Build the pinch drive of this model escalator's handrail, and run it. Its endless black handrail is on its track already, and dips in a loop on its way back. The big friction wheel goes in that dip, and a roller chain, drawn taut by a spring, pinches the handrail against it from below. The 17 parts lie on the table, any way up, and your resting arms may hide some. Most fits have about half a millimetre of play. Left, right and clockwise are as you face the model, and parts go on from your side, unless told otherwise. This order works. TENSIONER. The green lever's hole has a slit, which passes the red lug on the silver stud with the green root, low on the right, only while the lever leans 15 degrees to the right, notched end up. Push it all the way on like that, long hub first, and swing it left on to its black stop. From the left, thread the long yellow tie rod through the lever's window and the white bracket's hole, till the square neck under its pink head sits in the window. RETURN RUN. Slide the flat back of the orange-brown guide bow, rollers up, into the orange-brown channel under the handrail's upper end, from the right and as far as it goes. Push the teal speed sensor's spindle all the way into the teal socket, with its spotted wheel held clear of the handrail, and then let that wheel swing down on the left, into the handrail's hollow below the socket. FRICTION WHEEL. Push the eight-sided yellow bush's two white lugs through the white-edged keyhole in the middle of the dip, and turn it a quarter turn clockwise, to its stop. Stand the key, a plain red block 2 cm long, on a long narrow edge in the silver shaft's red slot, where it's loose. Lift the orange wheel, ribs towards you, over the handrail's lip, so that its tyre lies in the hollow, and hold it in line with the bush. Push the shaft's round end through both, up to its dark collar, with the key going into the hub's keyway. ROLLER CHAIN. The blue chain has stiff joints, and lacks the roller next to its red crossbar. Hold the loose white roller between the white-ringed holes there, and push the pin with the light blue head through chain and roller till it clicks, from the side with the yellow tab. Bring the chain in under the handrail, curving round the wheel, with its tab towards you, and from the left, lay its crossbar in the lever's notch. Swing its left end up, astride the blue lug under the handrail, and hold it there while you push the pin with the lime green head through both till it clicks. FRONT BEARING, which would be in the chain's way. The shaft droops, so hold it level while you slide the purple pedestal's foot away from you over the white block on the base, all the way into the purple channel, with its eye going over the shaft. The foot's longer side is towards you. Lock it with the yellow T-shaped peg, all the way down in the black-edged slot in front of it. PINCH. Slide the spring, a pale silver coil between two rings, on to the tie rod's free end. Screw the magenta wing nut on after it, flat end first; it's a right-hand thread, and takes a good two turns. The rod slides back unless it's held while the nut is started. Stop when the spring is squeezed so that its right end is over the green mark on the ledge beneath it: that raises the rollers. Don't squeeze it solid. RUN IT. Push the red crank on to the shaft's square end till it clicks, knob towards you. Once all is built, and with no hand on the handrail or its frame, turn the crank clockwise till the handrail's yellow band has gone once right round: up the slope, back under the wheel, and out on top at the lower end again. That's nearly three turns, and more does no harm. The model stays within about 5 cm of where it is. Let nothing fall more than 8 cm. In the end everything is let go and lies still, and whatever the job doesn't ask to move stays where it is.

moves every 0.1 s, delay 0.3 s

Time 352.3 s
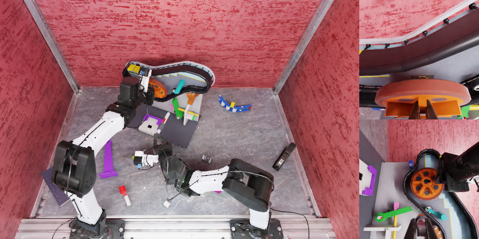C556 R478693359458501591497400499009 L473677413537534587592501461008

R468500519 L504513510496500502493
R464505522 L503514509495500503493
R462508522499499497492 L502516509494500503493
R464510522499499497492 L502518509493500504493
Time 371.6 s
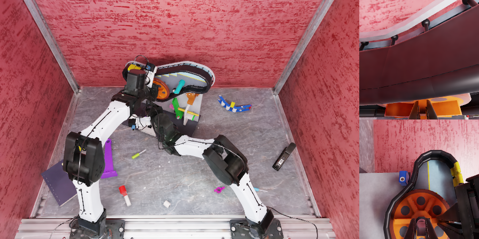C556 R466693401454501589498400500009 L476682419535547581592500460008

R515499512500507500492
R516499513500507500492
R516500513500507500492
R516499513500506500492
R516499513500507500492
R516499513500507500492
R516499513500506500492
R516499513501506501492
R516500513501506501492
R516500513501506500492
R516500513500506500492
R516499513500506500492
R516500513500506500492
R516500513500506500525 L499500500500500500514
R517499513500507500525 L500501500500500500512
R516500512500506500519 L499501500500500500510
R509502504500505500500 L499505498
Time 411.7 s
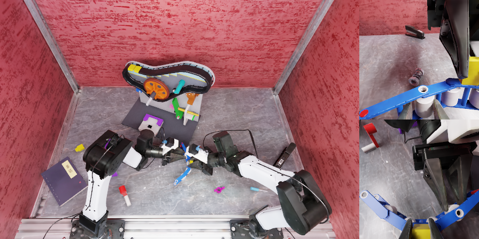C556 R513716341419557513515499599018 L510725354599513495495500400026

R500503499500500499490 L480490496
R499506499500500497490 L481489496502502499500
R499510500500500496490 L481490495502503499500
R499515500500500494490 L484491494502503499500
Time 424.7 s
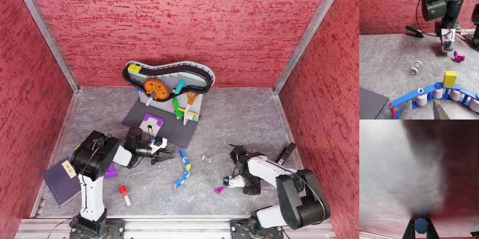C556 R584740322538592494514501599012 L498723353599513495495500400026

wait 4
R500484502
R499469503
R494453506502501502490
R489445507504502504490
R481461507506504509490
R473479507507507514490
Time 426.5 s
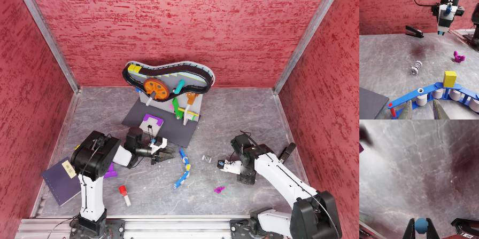C556 R570724332513598513526484595012 L498723353599513495495500400026

R454481529513505525490
R460482525511504522490
R456478527512503524490
R452475528512502525490
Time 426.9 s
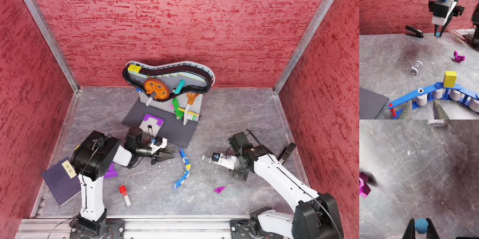C556 R561722336498598521533481592012 L498723353599513495495500400026

R456477525511501522490
R453474525511501524490
R450471526511501527490
R456472523510500524490
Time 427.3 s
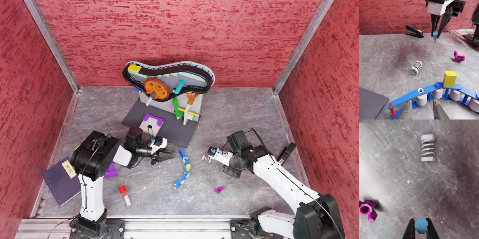C556 R551720341480594529540480589012 L498723353599513495495500400026

R453470523510499526490
R449469523510498527490
R454472520508498524490
R451474520508496526490
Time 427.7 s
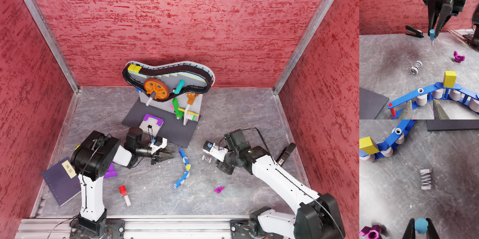C556 R542716345465587535545482588012 L498723353599513495495500400026

R448476519507495527490
R455479516506495524490
R453481514505494525490
R453481514505493525490
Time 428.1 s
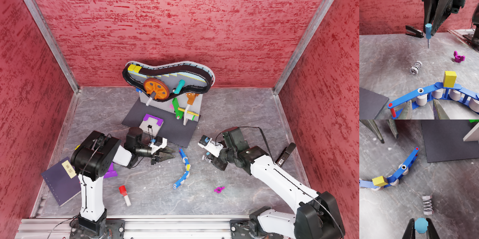C556 R532711349449577540547486587012 L498723353599513495495500400026

R459484511505494521490
R462484508505493520490
R464483507505493520490
R468490506505494518490
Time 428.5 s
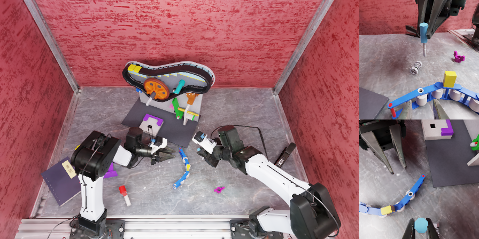C556 R523709352437567539546491588012 L498723353599513495495500400026

R474497505504495515490
R479499504504495512490
R482495504504496510490
R484492504504496509490
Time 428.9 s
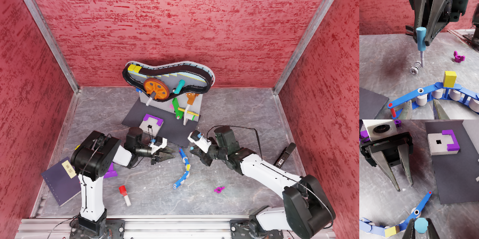C556 R516709353427558538543496590012 L498723353599513495495500400026

R486493502504496508490
R487497501503497507490
R489500500503497506490
R489500501503497506490
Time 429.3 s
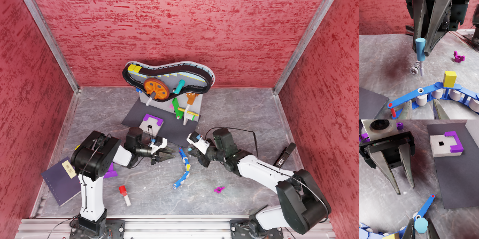C556 R514712354425554537542497591012 L498723353599513495495500400026

R489496502503497506490
R489492502503497506490
R489490502503497506490
R489490502503497506490
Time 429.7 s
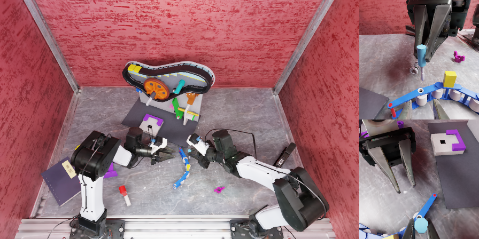C556 R514715353424554537542497591012 L498723353599513495495500400026

R489491501502497506490
R489491501502497506490
R491492501502498505490
R493493501502498504490
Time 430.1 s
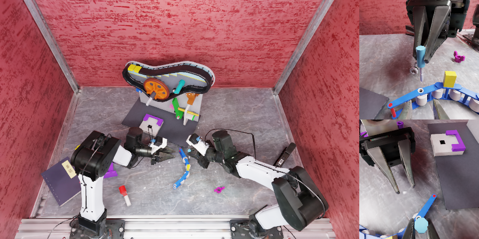C556 R513715354424553537542497591012 L498723353599513495495500400026

R496495501
R498498500
R500500500
hold
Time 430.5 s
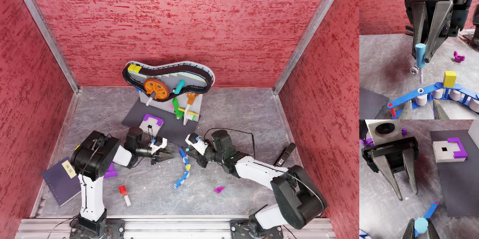C556 R511714354421549536540497592012 L498723353599513495495500400026

R501502500
R501502500
R501502500
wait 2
R502502501
R503504502499501500490
R503505502
R502505502
R501503502
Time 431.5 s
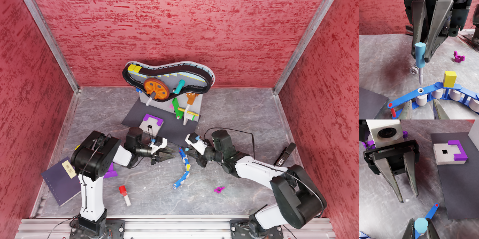C556 R511713354420548536540497592012 L498723353599513495495500400026

R501502502
R501501502
R501502501
R501501501
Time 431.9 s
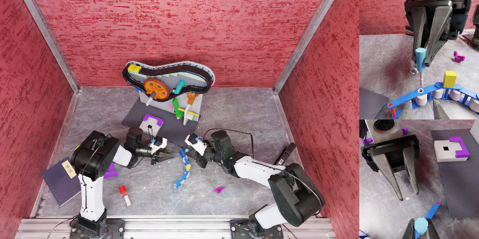C556 R511715354420549535539498592012 L498723353599513495495500400026

R501501501
R501501502
R501501502
R501501502
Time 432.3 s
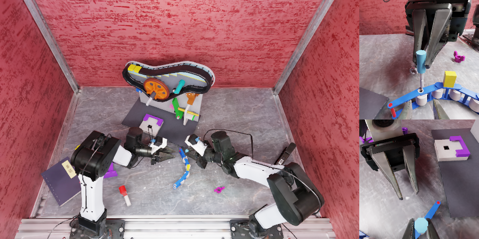C556 R511716354420549535539498592012 L498723353599513495495500400026

hold
R501501501
hold
hold
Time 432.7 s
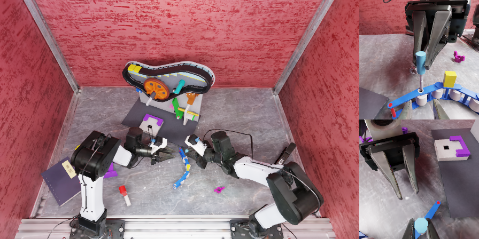C556 R511716354420548535539498592012 L498723353599513495495500400026

R501501501
R500502501
R500502500
R501502500
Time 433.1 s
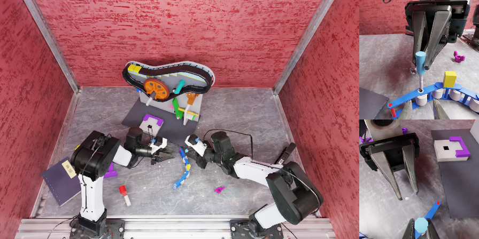C556 R511716354420548536540498592012 L498723353599513495495500400026

hold
R500501500
R500502500
hold
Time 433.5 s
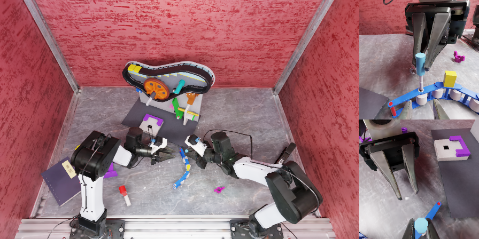C556 R511717354420548536540498592012 L498723353599513495495500400026

hold
hold
R500501500
R500502500
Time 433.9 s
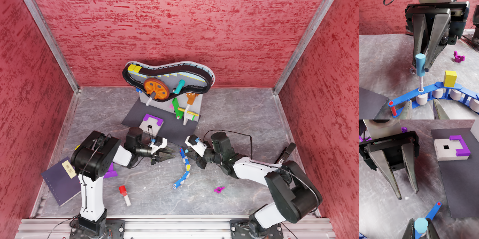C556 R511717354420548536540498592012 L498723353599513495495500400026

R500502500
R500502500
hold
R500501501
hold
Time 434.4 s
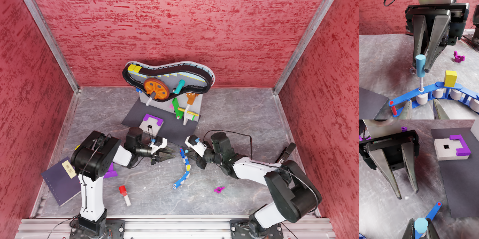C556 R511717354420548536540498592012 L498723353599513495495500400026

hold
hold
hold
hold
R500501500
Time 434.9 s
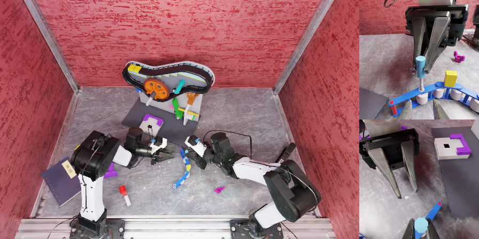C556 R511718354420548536540498592012 L498723353599513495495500400026

hold
hold
R501502501
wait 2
R500501500
R499501500
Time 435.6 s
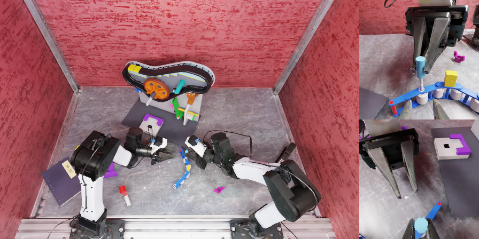C556 R511718354420548536540498592012 L498723353599513495495500400026

hold
R500502500
hold
hold
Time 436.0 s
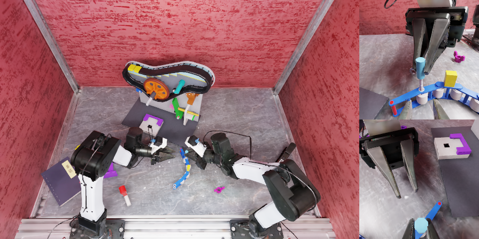C556 R511719354420548536540498592012 L498723353599513495495500400026

R500501500
R500501500
R500502500
R500502500
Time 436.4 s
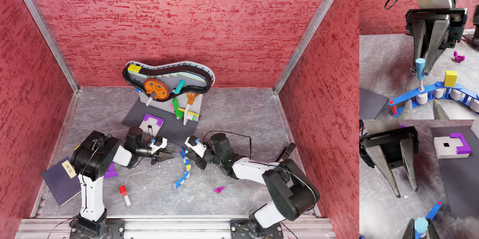C556 R511719354420548536540498592012 L498723353599513495495500400026

R500504499
R501506499499500500490
R501508498498500499490
R501508497
R501507497498500499490
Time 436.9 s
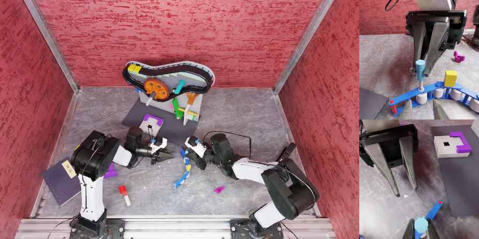C556 R511720354420548536540498592012 L498723353599513495495500400026

R502508497
R502511496497500498490
R503512496496500498490
R503513496496500498490
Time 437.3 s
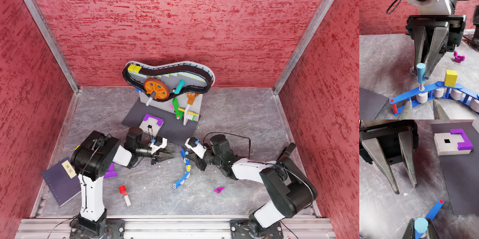C556 R511722354420549536540499591012 L498723353599513495495500400026

R503514496497500498490
R502516495497500498490
R502516495497500499490
R501512496
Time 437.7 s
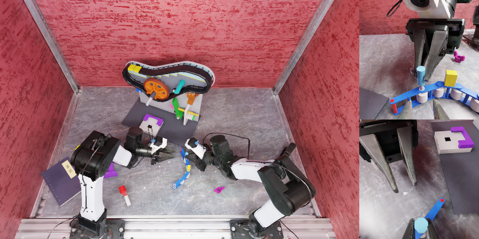C556 R511723354420549536540499591012 L498723353599513495495500400026

R502513496497500498490
R503514495496500498490
R503515494496500497490
R504515494496500497490
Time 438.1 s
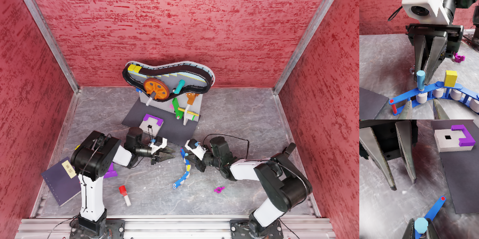C556 R511725354420548536541498591012 L498723353599513495495500400026

R504515494495500497490
R504516493495500497490
R504516493495500497490
R504516492494500496490
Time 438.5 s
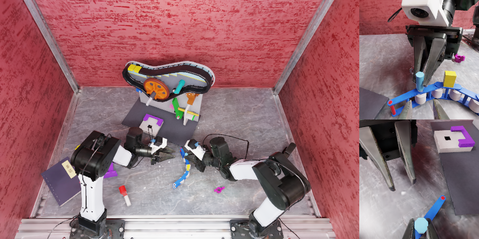C556 R511726354420547537541498591012 L498723353599513495495500400026

R505516492494500496490
R505516492494500496490
R505516492494500496490
R505516492494500496490
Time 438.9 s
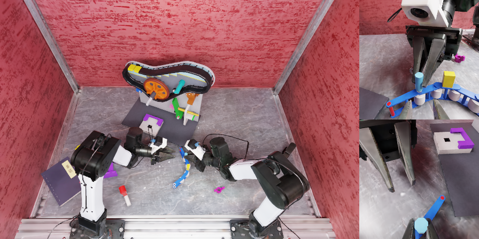C556 R511726355419546537540497591012 L498723353599513495495500400026

R505516492494500496490
R505516492494500496490
R505516492494500496490
R505516492494500496490
R503508496497500498490
R501501500500500500490
R501501499500500499519
R501501499499500499519
R500501499499500499516
R499497501
R498494503
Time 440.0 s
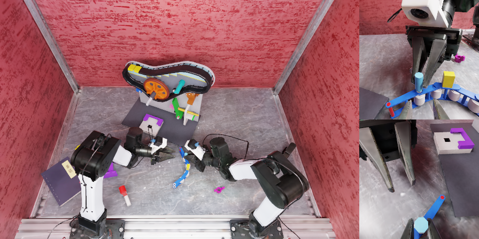C556 R510726355419546537540497591015 L498723353599513495495500400026

R498493503503500502500
R497493503503500502500
R498493503503500502500
R498494503
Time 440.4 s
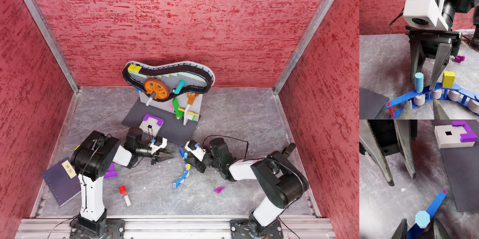C556 R511728354420549536541499591030 L498723353599513495495500400026

R498494502
R498496502
R499497501
R499498500
hold
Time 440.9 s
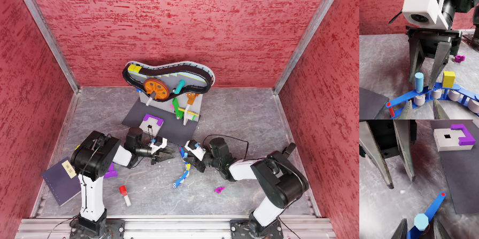C556 R511727354420547537541497591030 L498723353599513495495500400025

hold
hold
R504490499 L489498510499493504527
R509481499 L479496519499487507527
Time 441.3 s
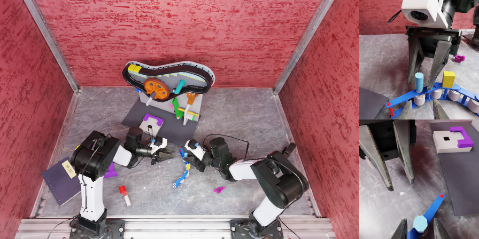C556 R511726355420546538541497591030 L498723353599513495495500400025

R510476498 L467495525498481511514
R510477497 L461497526497479513500
R508485495 L458504519494479516500
R507489495497498498500 L456510514492479517500
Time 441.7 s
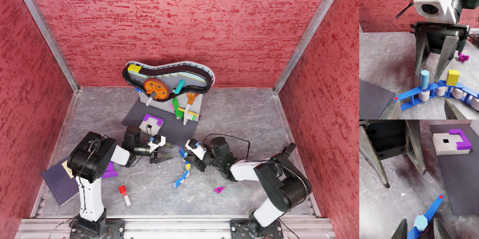C556 R511723354420545539542496591030 L495721357599516501501500400051

R505489496498498499500 L453513507491480518500
R504488498 L451515503490480518500
R502489499 L464515499491486514500
R501492500 L465515493491487515500
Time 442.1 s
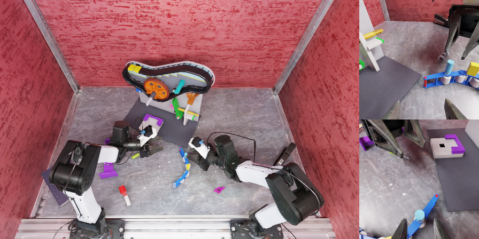C556 R514718353420546539542497591030 L482717364593528523523501403051

R500493501 L462516489490487515500
R499492502 L466512490492489513500
R499492502 L463511487492489514500
R499492502 L462514482490489515500
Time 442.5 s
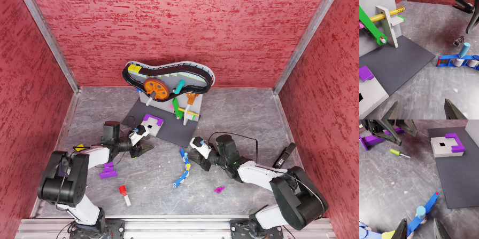C556 R515717352420547538542498591030 L471719365584542535539499408051

R499492502 L466513482490490513500
R499495501 L465513477489490514500
R499498500 L466515473488491514500
L468515473489492513500
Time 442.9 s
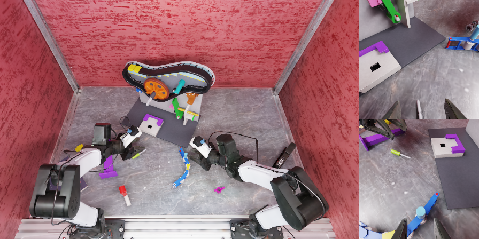C556 R515716353420547538542498591030 L460719363573554543550500414051

L471516474489493512500
L477517475489494511500
L480517477490495510500
L486513482492497507500
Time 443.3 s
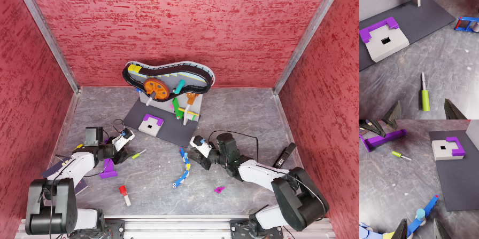C556 R515715353419546537541497591030 L450720358561565545559501419051

L494513489494498505500
L500514494495499503500
L503514497496500502500
L504514499
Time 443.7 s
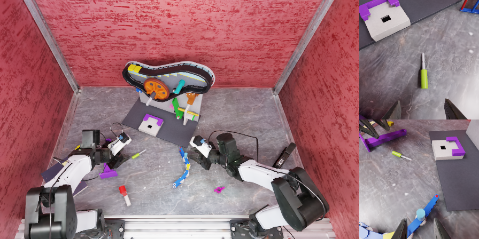C556 R515715353419546537541497591030 L445723353554572544562501422051

L506514500
L506513500
L506512501
L504509501
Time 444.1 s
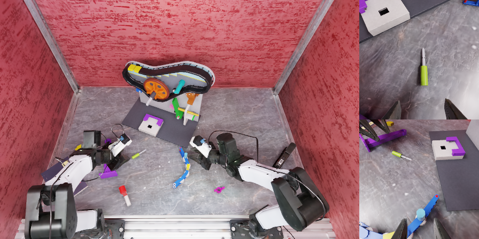C556 R515715353419546537541497591030 L445725353552574542563501422051

L503508500
L502506499
L502506498
L502507497
